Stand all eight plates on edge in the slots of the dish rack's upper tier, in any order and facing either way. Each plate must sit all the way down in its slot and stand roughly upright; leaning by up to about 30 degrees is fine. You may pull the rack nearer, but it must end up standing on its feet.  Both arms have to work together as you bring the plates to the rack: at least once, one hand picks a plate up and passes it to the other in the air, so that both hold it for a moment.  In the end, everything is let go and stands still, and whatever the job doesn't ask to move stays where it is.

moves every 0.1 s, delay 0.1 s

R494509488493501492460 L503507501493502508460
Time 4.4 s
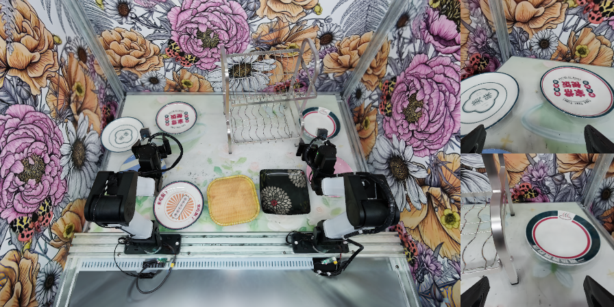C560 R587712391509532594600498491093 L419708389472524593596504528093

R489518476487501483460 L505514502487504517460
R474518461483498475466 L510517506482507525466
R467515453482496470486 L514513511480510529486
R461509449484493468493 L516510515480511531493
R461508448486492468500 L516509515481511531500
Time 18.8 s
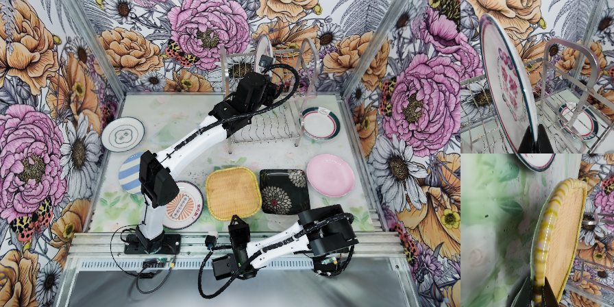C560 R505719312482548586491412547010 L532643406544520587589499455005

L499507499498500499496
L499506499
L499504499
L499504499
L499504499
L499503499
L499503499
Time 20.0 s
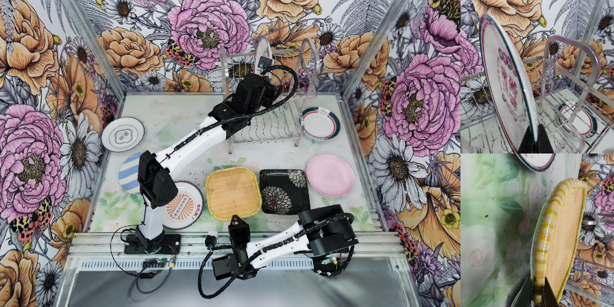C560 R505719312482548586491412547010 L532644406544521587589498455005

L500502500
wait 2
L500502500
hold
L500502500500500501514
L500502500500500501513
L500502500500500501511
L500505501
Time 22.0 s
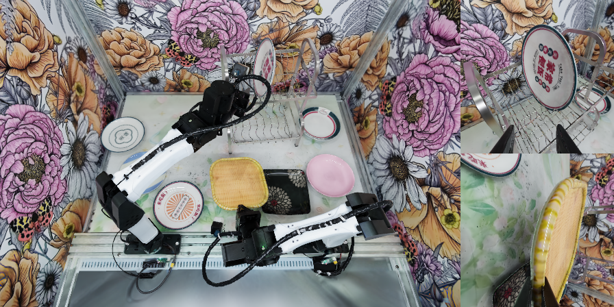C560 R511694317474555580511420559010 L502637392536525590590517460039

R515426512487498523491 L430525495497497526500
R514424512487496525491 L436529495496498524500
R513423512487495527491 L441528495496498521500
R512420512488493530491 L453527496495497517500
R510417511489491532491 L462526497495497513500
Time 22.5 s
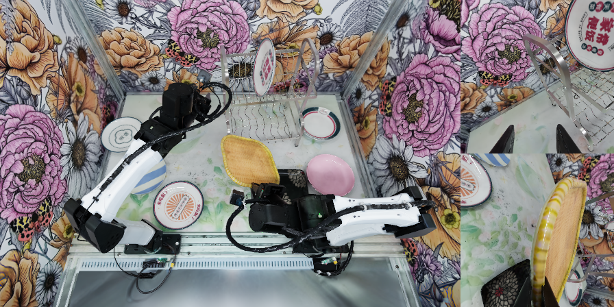C560 R519664324457555572536437569010 L474642390521532592587538467039

R509414510492489534491 L479520499495499509500
R506409509495488536491 L490517500496500506500
R503407513499489538491 L499512501496501504500
R500403517503490540491 L501511501496502503500
R497410527505492537491 L501510502497501502500
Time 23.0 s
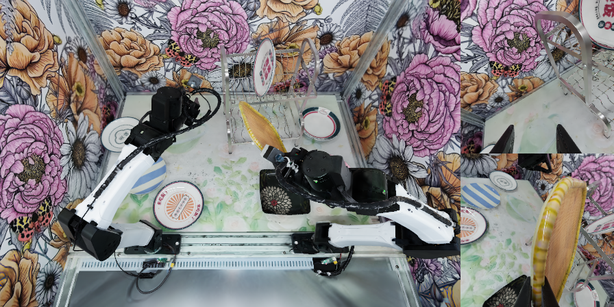C560 R529637335442543569555459573010 L468645389517534592585542468039

R495415533507494535491 L501509502497501502500
R492427541509495530491 L500508502497501502500
R489437544510495527491 L500508502497500502500
R490445545510495524491 L500507502
R491448544511494523491 L501505503
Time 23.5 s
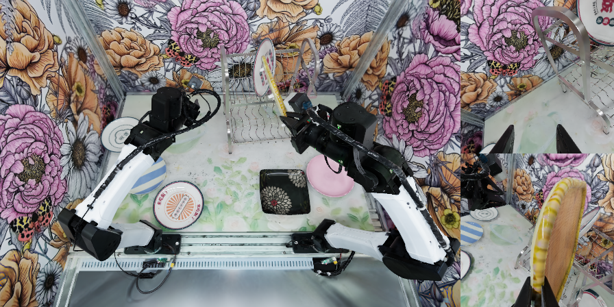C560 R533625357443533575572476565010 L468646388518537591584543467039

R496447540513494523491 L501503503
R497455541512494520491 L501501502
R496460539512493518491
R496458535514492518491 L500497500
R498452530517491518491 L500497500
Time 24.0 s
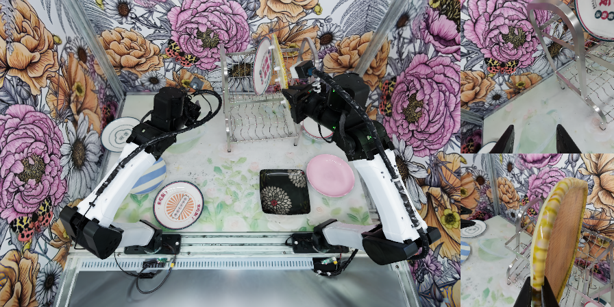C560 R538625379446529579580488559010 L469648389517538591584543466039

R499449528519491517491 L500497500
R501451528520491516491 L500497500
R502454528520492515491 L500497500
R501456525520491513491 L500497500
R500459521520491512491 L500497500
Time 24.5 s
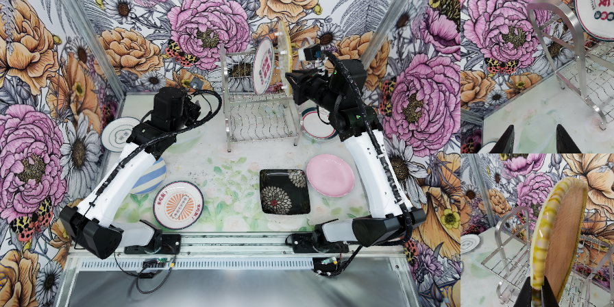C560 R543626395445521581582497557010 L469648389517538591584543466039

R498462517519491511491 L500497500
R497464514519491510491 L500497500
R497470512517492508491 L500497500
R498476511515493506491 L500497500
R497474504514493505491 L500497500
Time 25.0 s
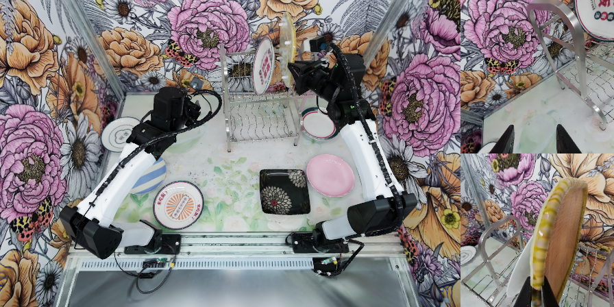C560 R545627405444515581583502556010 L469648389517538591584543466039

R495471498514493504491
R493466493515492504491
R492464492516492503491
R493465492516492503491
R493465492516493503491
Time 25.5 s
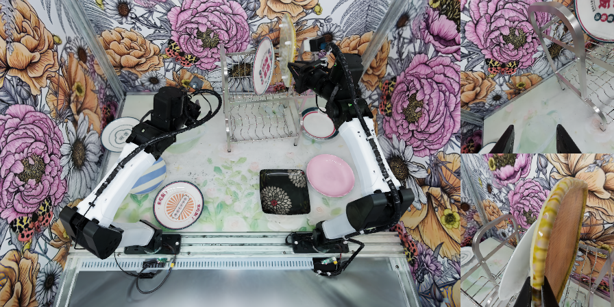C560 R546629407444515581582503557010 L469647389517538591584543466039

R494467492515493503491
R495471493513495502491
R497475494511497502491
R499480495509498501491
R500484496507500501491
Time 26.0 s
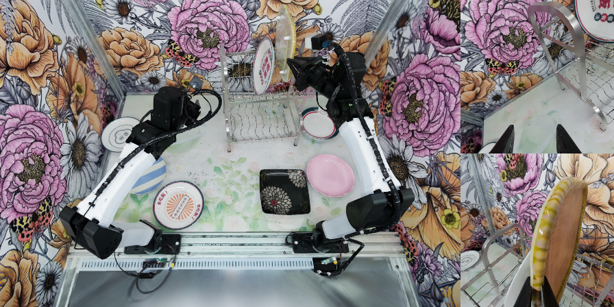C560 R544624406438507578579500562010 L469647389517538591584543466039

R501488497504500501491
R502493497
R501497499
hold
hold
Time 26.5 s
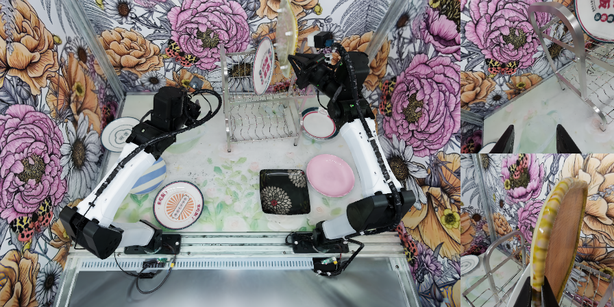C560 R544620405438502578578497562010 L469647389517538591584543466039

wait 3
R499511505499500502491 L493515488495494505500
R497520508498499505491 L486530475490488510500
R497530508498499505491 L484546457485484514500
R498533506498499504491 L485558442482483516500
R499527502 L486564436481484517500
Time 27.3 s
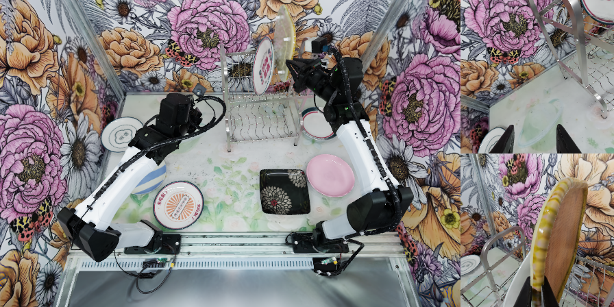C560 R543630407438504578578504562010 L469655380506547588582548469039

R500518499504499502491 L486564436482485517500
R501511496506499501491 L485564438484486517500
R501507496507499500491 L484563438485487517500
R500507496506499500491 L482562439486488517500
R499508497505499499491 L481560440487489517500
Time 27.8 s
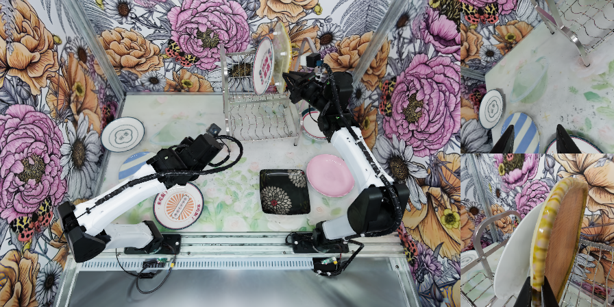C560 R544640408438504578578505562010 L472676356491563577575555464039

R499510497505499499491 L481561441488489518500
R499511498504499498491 L481562441488490520500
R499508498503499498491 L480561440489490520500
R499506499 L478558440489490520500
R499505499 L476555438490490521500
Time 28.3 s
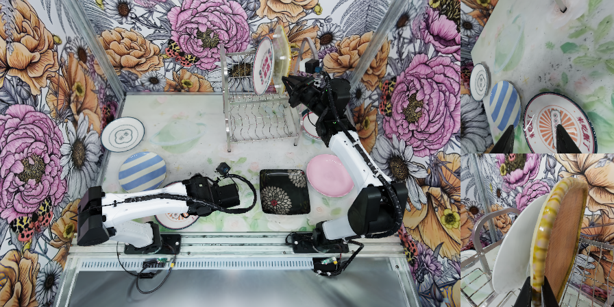C560 R544642407438502578578502562010 L475699332477571566565562456039

R499505499 L474553437491491523500
R499505499 L472546443494493524500
R499505499 L470538449496495525500
R499505500 L471526463499497523500
R499504500 L472517473501500522500
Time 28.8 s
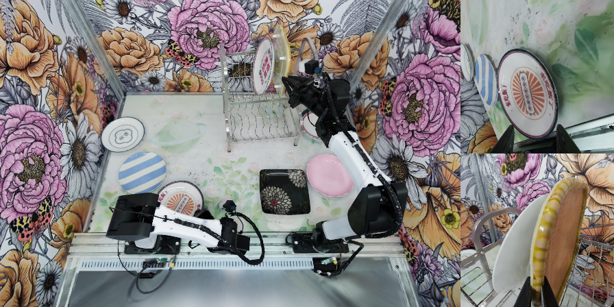C560 R544643407437501578578501563010 L475719310463571560550570448039

R500504500 L472506486503499517500
R500503500 L473499495503498514500
R500503500 L474494502503497512500
R500503500 L475493504504497512500
R500503500 L476493504504498512500
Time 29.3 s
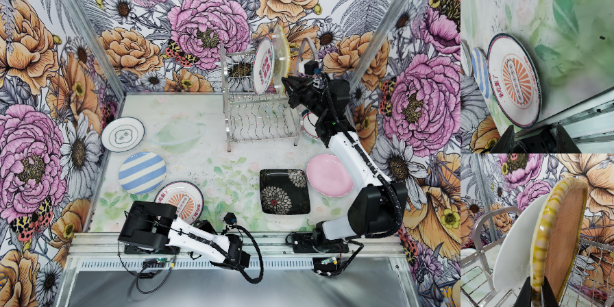C560 R544643407437501578578500563010 L474722305460570559546571447039

R500503500 L476493504504498512500
R500503500 L478493504503499511500
R500503500 L483492503503499509500
R500503500 L489493502502500506500
R500503501 L493495501501500504500
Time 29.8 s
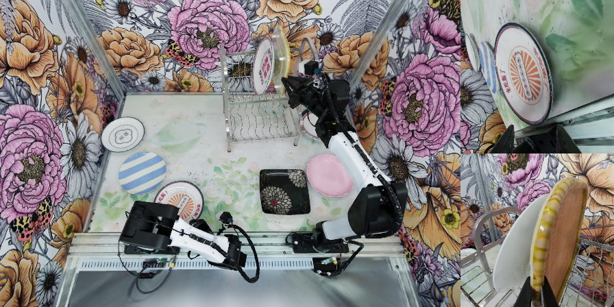C560 R544643407437501578578500563010 L469721306454565560542576450039

R500503501 L497497501
R500502501
R500502501
R500502501
R500502501
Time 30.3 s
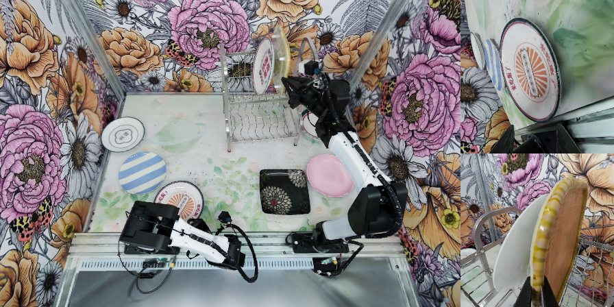C560 R544643407437501578578500563010 L468720306452563561539578451039

R500502501499500500514
R500502501499500500512
R500502501499500500510
R500502501
R501502501
R501502501
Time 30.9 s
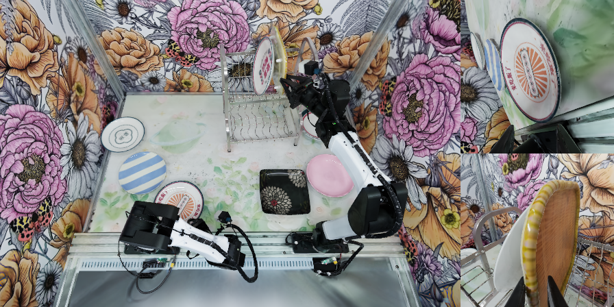C560 R543643407437501578578500563021 L468720306452563561539578451039

R507505490498500499500 L500510501
R514509480497499498500 L499520503
R528525466492505490500 L497527506
R536539457488510482500 L499529508499501500500
R533546448488512475518 L500526510
